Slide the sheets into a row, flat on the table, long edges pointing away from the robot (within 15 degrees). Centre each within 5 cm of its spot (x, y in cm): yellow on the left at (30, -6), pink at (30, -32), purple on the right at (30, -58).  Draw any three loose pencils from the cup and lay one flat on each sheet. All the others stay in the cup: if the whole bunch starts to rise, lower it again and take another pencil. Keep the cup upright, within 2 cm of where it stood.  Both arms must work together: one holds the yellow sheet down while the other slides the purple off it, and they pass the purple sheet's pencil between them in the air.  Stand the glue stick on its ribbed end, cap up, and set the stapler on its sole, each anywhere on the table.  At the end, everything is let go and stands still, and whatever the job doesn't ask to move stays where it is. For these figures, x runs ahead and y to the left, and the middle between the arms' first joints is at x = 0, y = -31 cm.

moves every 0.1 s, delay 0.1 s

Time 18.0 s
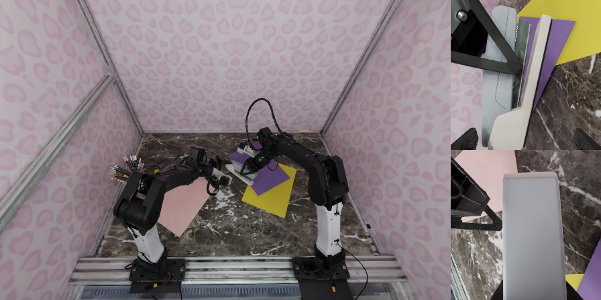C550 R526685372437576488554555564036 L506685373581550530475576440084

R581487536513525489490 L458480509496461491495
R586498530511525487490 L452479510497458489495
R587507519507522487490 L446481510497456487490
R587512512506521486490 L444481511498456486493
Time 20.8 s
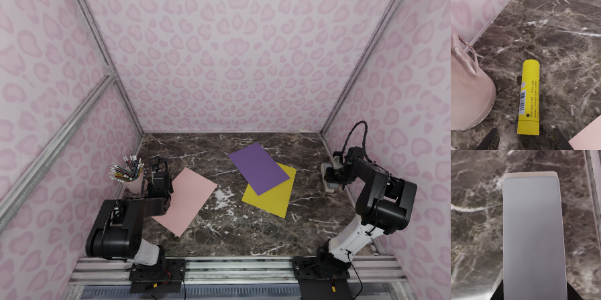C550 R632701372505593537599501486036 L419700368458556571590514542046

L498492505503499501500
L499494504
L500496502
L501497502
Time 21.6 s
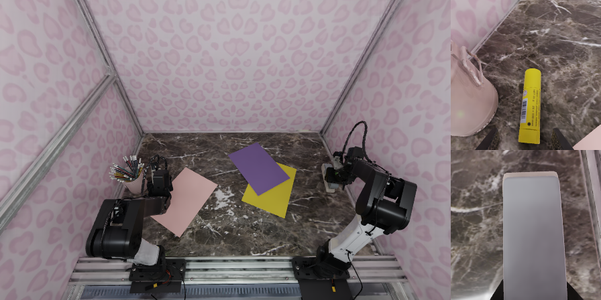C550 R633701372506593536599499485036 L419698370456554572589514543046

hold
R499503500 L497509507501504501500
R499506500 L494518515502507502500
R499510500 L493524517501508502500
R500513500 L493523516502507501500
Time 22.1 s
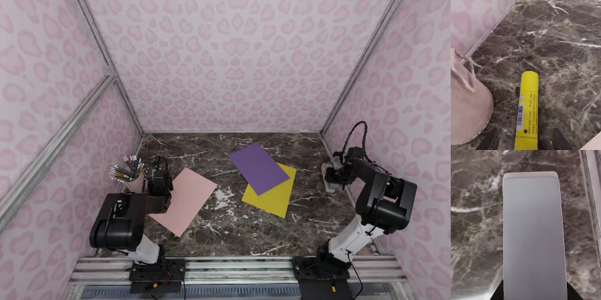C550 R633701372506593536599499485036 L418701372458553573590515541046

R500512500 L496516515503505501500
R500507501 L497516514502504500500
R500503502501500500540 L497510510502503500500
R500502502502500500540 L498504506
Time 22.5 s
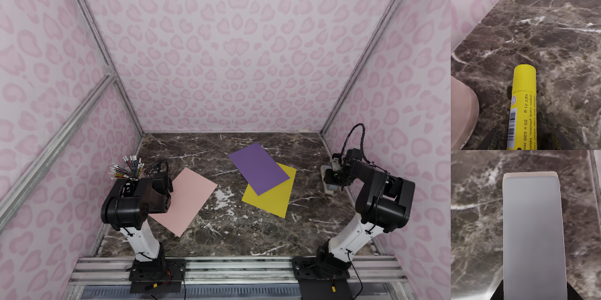C550 R633704372506593536599500485041 L416710376460553574591515538046

R499502501501500500534 L498500502
R498504498
R496505495 L499504499
R497505494 L499505498
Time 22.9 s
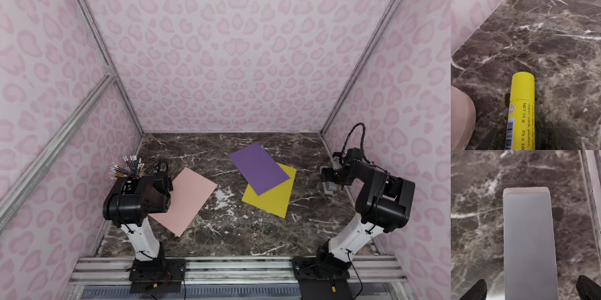C550 R633703373507592538599499485075 L416708377460551576591514538046

R497504495 L499505498
R498502497 L500504498
R499501498 L500503498
R498483497498499503500 L500503498
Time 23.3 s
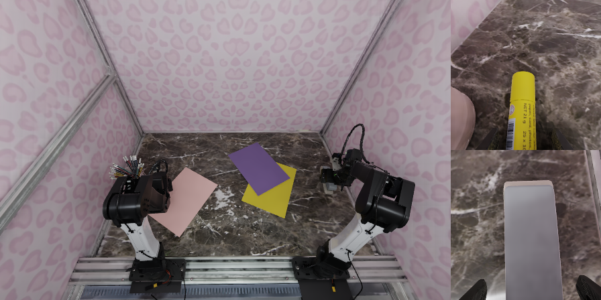C550 R633704373506593537599499485075 L416709378461552576592514537046

R497465496497498506500 L500503498
R501447502508499502500 L500502498
R507434507520500497500 L500501498
R498454491520501494500
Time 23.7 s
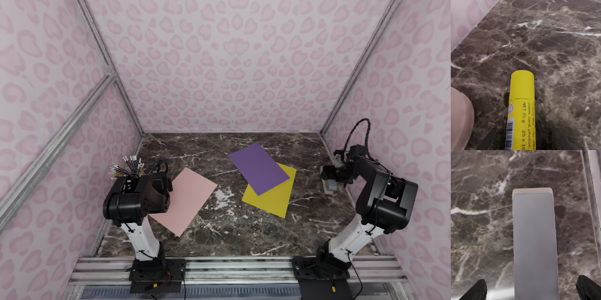C550 R632696373503592539599503486075 L416709377461552576592515537046

R489477480517500494500
R489495485510500496500
R497496497507500497500
R504489510507500497500
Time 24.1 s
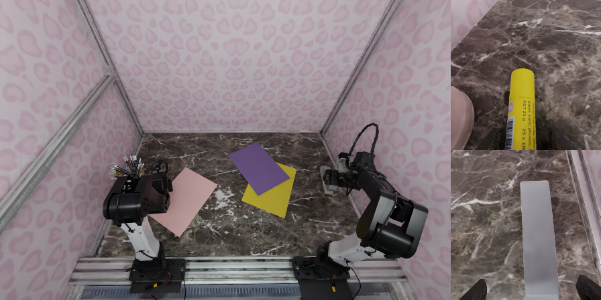C550 R629691365506587549599501485075 L416710377461552576592515537046

R505488511506500497500
R503490508505500498500
R503491506504500498500
R503492505504500498500
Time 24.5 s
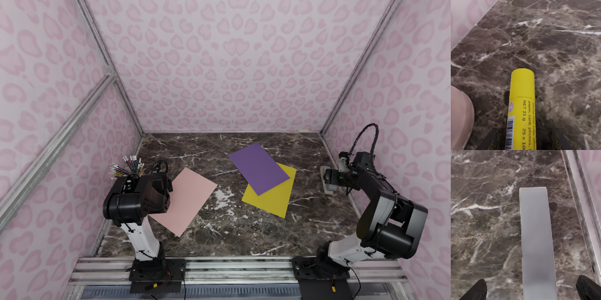C550 R630690367507585552599500485075 L416710377461552576592515537046

R502493504
R501494503
R500497501
hold
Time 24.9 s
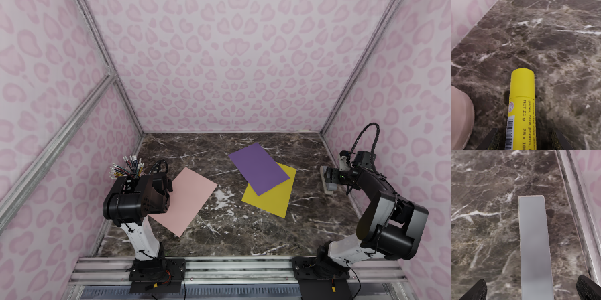C550 R630689368509583554599499485075 L416710377461552576592515537046

hold
hold
hold
R484496500497498506500 L500501500499500500460
R469492501494496511500 L500502500499500500460
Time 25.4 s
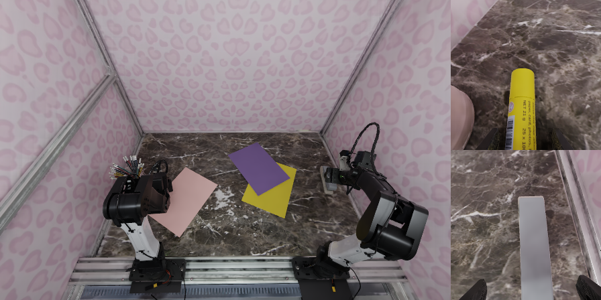C550 R630688368508583555599500485075 L416710377461552576592515537036

R448487501489495518500 L500502500500500500474
R435485500486495522500 L500502500500500500476
R427487499484495523495 L500502500500500500476
R425493498481496523495 L500502500500500500476
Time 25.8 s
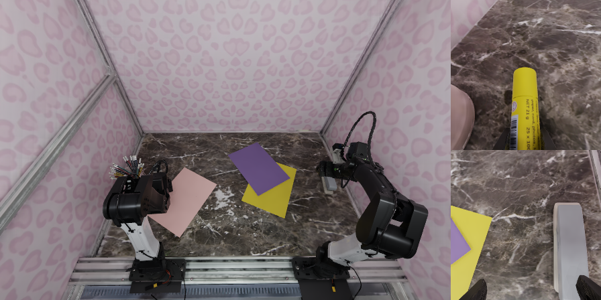C550 R616681372494585552599511493074 L416710377461553576592515537025

R425498499480496521492 L506488495502504502490
R426499499480497519495 L513475489505508503490
R426499498480498517494 L529460486510512505490
R426498498481498515500 L543447491516515507490
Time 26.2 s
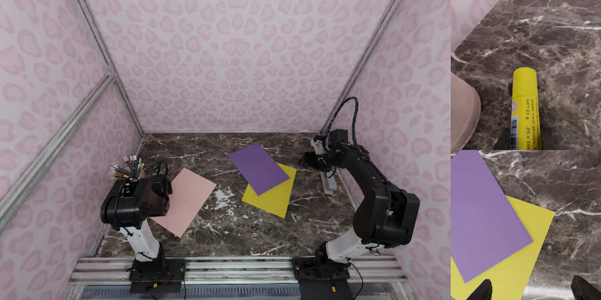C550 R592675376474588541596529499065 L417707373462551577592516535025

R427499499481498514494 L563450499518518506490
R428500499480499513500 L571455503518518505490
R429501498479499512495 L576464506517517504490
R429501497479499511500 L578468507516516502490
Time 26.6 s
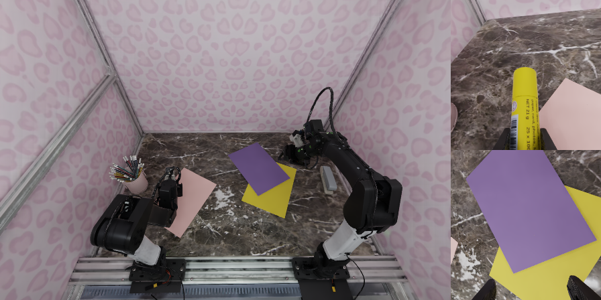C550 R567671379460587528591541501058 L438696371478539590597517516025

R428502496479499510500 L579473507515516501490
R428503495478499509500 L580479509514516500490
R430506496478498509500 L583479512514518499490
R433509496478497509500 L586478513514519497490
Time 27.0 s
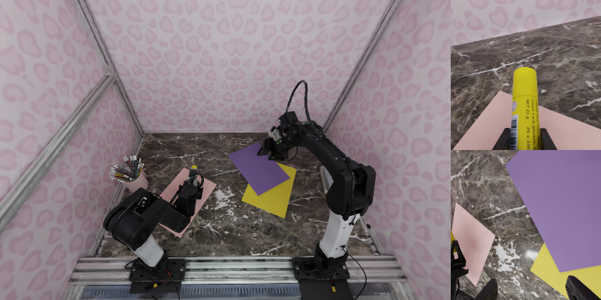C550 R543667381449585515586551500056 L466693371498531595598519495025

R442515496479497508500 L586479512513521496490
R450520496481497507500 L585482511511521496490
R465525494482498504500 L574484511509519495490
R476528494484499502500 L565485510508517495490
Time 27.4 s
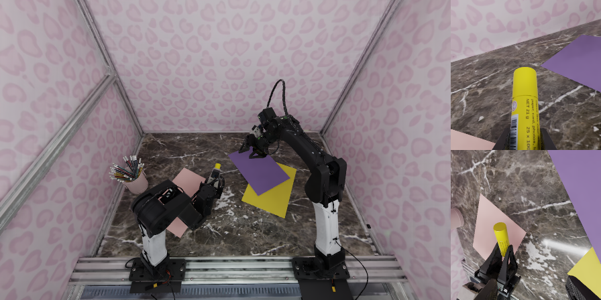C550 R523668383441581503580559498056 L492692374519523595595519476025

R488523493487499500500 L544485507506512496490
R496518493490500499500 L530487504505509497490
R499513493493500499500 L518489502504506497490
R499512493494500499500 L514491502503504498490
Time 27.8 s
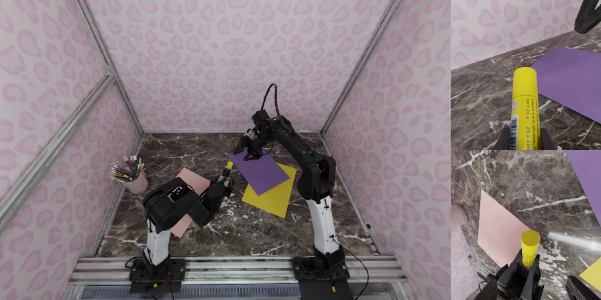C550 R519671383439579497579561494056 L503690376529520594593518468025

R500512493494499499500 L512491502503504498490
R500512494494499498500 L512490502503504497490
R500511494495499498500 L512491502503503498490
R500511496496499498500 L511491502503503498490
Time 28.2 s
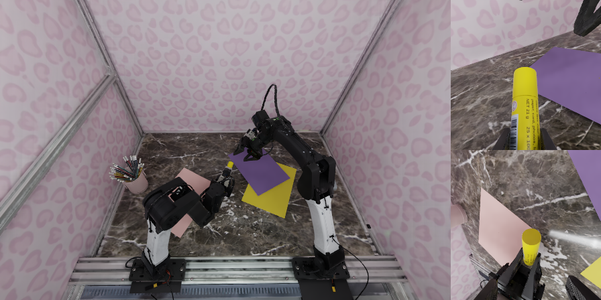C550 R519672383439579495579561492056 L504690376529520594593518467025

R500507497 L510492502503503498490
R500503499 L506495501502502498490
L503498500
L501498500
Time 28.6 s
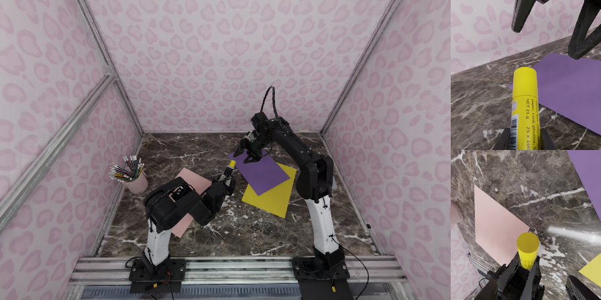C550 R519674382440580492580559491056 L506688376532517593592517465025

hold
R499499501
R499498501
hold
hold
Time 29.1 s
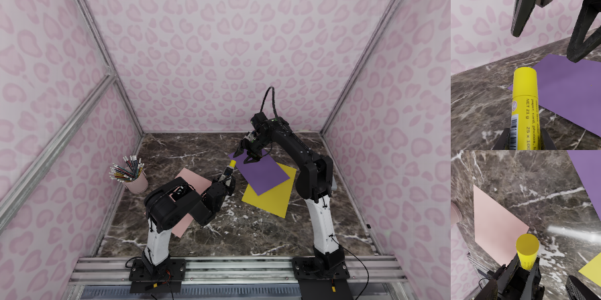C550 R519674382440580492580559491056 L506688376532516593592517465025

hold
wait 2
R493509502501501500500
R485519503
R482524503501502500495
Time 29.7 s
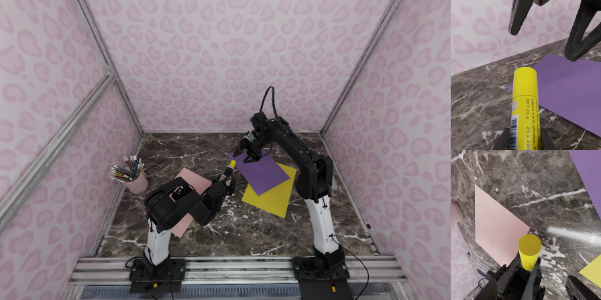C550 R518675382440580492580560492056 L506688376532516593592517465025

R483524504501503500495
R488522505501503499493
R491520506501503499500
R496515506500504498500
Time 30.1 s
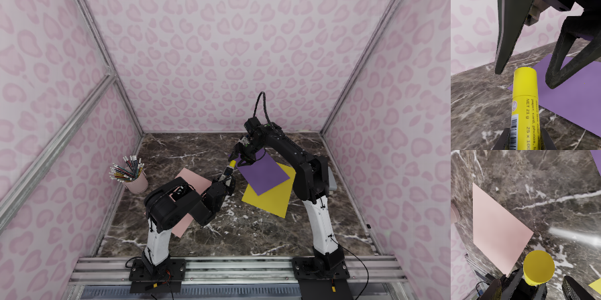C550 R512680381439579492579560493048 L506688376532516593592517465025

R499512504500504498500
R502509504500504498460
R503508504500503498460
R503505503500503498473
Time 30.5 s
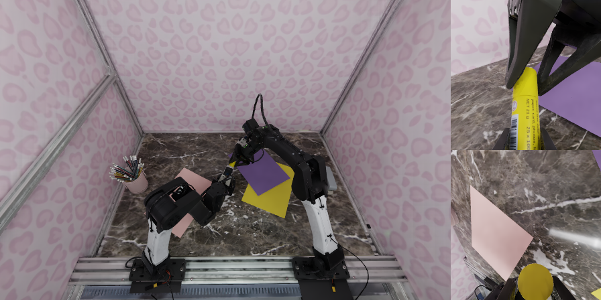C550 R511683381440579492580560493026 L506688377531516594593517466025

R502503503500503499477 L502501499
R502503503500502499477 L502501499
R502503503500502499477
R502502503
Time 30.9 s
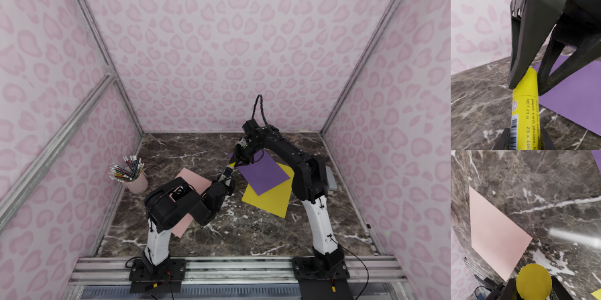C550 R511683381440579492580560492024 L506688377531517593593517466025

R502501503
R501501503
R501501503
R501500502 L501499500501501500531
R501500502 L502499500501501500531
L501499500501501500526
R500499498 L498502500
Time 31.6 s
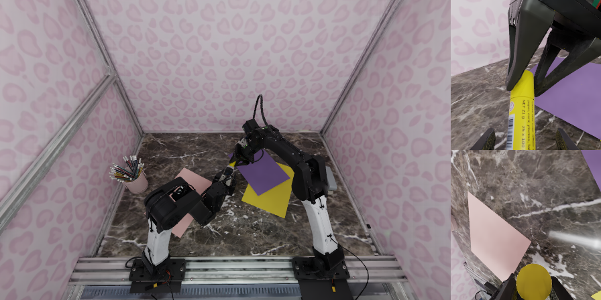C550 R511684383441580495580559490024 L507687376533515593592516464053

R500499496 L496505500
R500499496 L496505500498498502500
R499499496 L496505500498498502500
R499499496 L496505500
R499499496 L497505500
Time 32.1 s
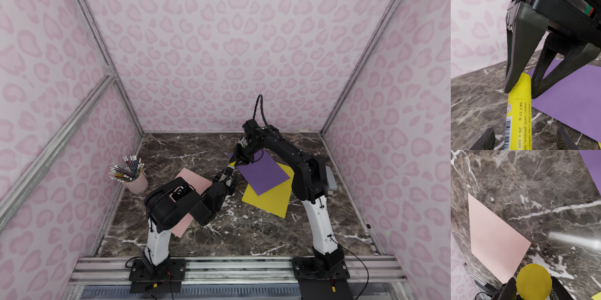C550 R511684383441580495580559490024 L508686376534515593592516464054

R500499497 L491503485
R499499498 L485499470
L485506455495502505500
L488506451494506507500
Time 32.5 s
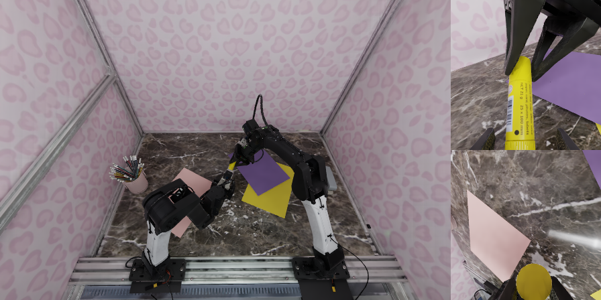C550 R511684382441580494580559491024 L505690370534519592591519463054

R515492504508499498490 L488509456490511510500
R530485509516498497490 L483517460486516514500
R553480514524498495490 L474518466482519516507
R570467526532498495490 L466521470480521518507
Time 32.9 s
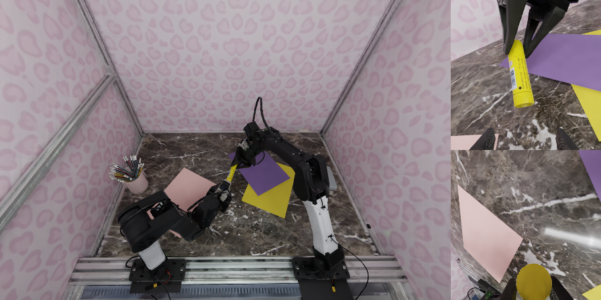C550 R515687380443582492582557494024 L501690357542529586584523451055

R579461535535500495490 L457527474477521519514
R581465538533501495490 L454534474475522520511
R580476536529502493490 L453541474471522520517
R579484534526502492490 L454539474470523519511
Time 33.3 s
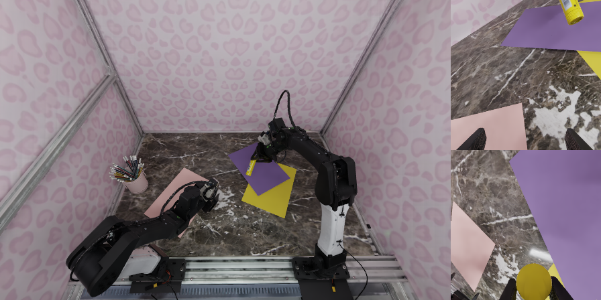C550 R541681387445583513584555505024 L485691354545548575574526438072

R578486535525503491490 L458527480470522514512
R578483536525503490490 L460518483471521510507
R578479539526504490490 L466515491472517505500
R579478540525505489490 L470515495473514501500
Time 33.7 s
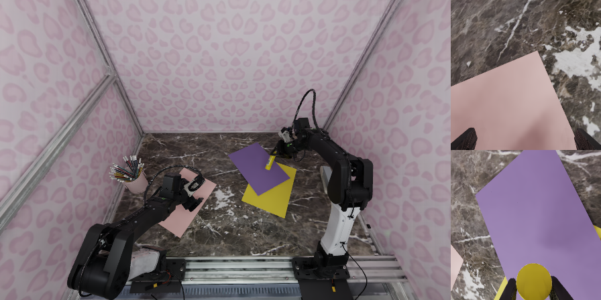C550 R566682396451582530587548509024 L468698355543572554563519425087

R579479541525506488490 L484514493479511498500
R580481542524508486490 L494510491484509496500
R581483546524509485490 L503506487490508496500
R582485550524511483490 L504502489493505496500
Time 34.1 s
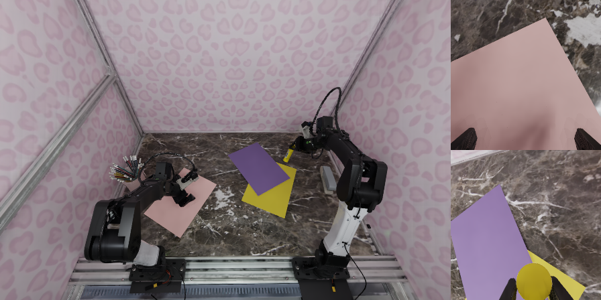C550 R591680406461579548591539510024 L461703357544582536557505418087

R585489552524513481490 L503498492496503496500
R587490552524515480490 L503497495497502496500
R584491548524517478490 L503496497498501496500
R580492545523518477490 L503496497498500496500
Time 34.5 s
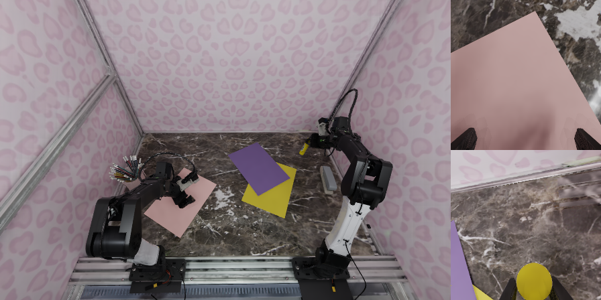C550 R615683418478574564597525504024 L461703355546583532554502416087

R564497535521518478490 L502498497498500497500
R550503527518517480490 L502499498
R531511515512514484490
R519517509508512488490
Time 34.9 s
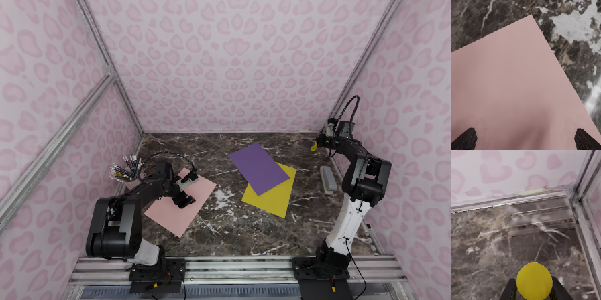C550 R631688426500566575599508493024 L462703354548582531554500416087

R513507507507509491490
R509497508507506493490
R507490508507505495490
R507492507506504496490
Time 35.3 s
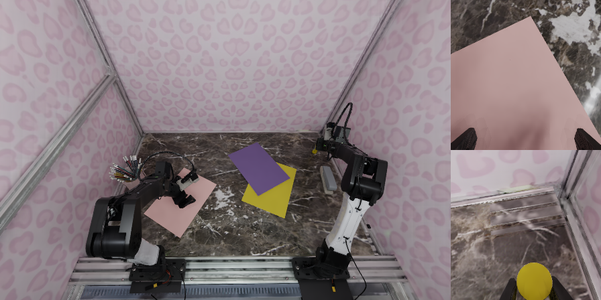C550 R634693426507565576599503488024 L462703354549582530554499416087

R506493506505504496490
R505493506505504497490
R504493505504503497490
R503495504503502498490
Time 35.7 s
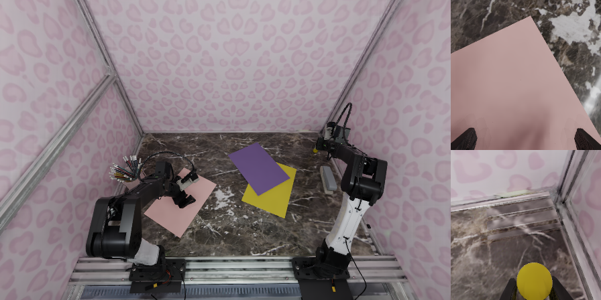C550 R635692427510562577599500486024 L462703354549582530554499416087

R502496502
R501498501
hold
hold
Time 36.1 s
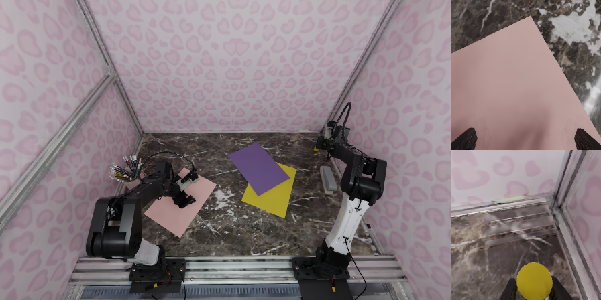C550 R636691428513560579599499485024 L462703354549582530554499416087

hold
R499504499 L499510500
R499507499 L500520501
R499510500 L499528499
R500512500 L499533495499500501500
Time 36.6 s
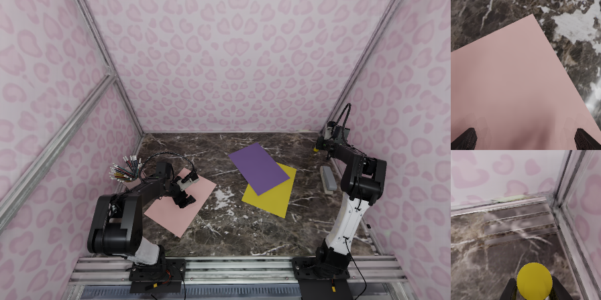C550 R635692427513560579599499485024 L462706355549582530554499416087

R500509501 L498529496498499501500
R499506500 L497525499498497501500
R499504500500500501540 L496522506497494501500
R499504500499500501540 L495523509495490500500
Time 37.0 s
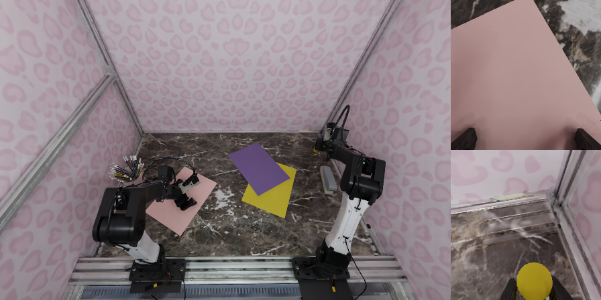C550 R636693428513560579599499485031 L463711357551580531554499416087

R499504500499500501534 L493524519494486500500
R499504499 L490526527493482500500
R499504499 L489527517492484502500
R498489493 L487529516491483503500
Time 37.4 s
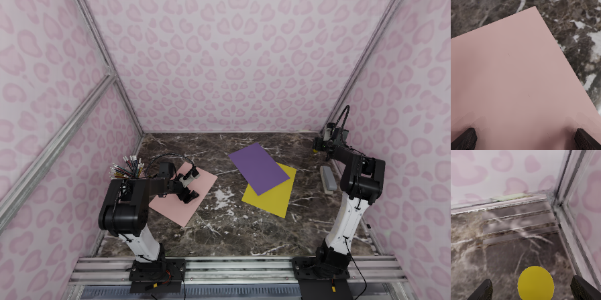C550 R636694428513560579599499485065 L464711367553576538560498420087

R497475487498500500500 L487531516489481503500
R496468484 L487532517489481504500
R495454485 L486533520489480504500
R494442488 L485534521488479504500
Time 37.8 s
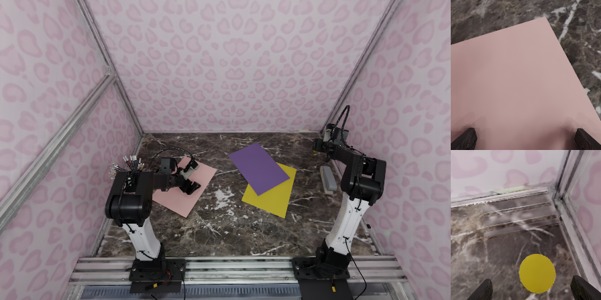C550 R635693425512563577599500485065 L463711379551572546569498427087

R493446491503500499500 L484535517487480505500
R495458494 L484537518487480505500
R498469496 L483539518487479505500
R500476497 L484539514486481504500
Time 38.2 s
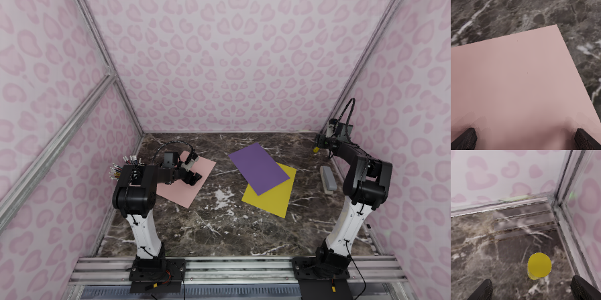C550 R633684423512562577599500485065 L462711392546570554577498437087

R501476498 L482541515486480504500
R502475498503500499500 L480543515485480504500
R502474499503500499500 L481544511485481504500
R502475499504500499500 L479546511485481504500
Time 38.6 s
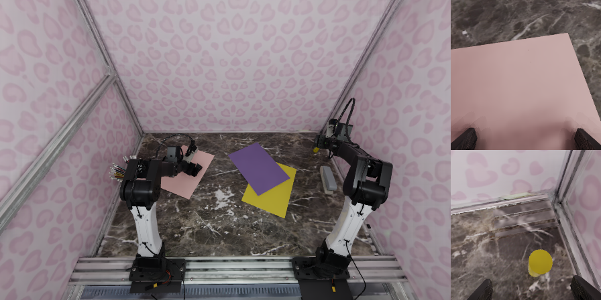C550 R632684422511563576599500485065 L460711405539569561585498447087

R502478501504500499500 L477548511485480503500
R502488500 L477548508485481503500
L474550508484481503500
R500506499 L472552508484480503500
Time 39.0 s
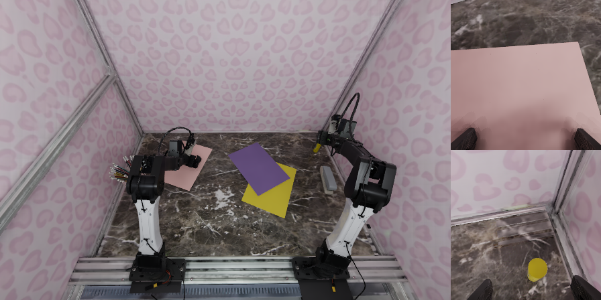C550 R633677423512560579599499485065 L457711417532567567591498458087

R500507499 L472553505483481503500
R500507500 L469555505483481503500
R500507499 L467556506483480503500
R499506500 L467557503482481503500
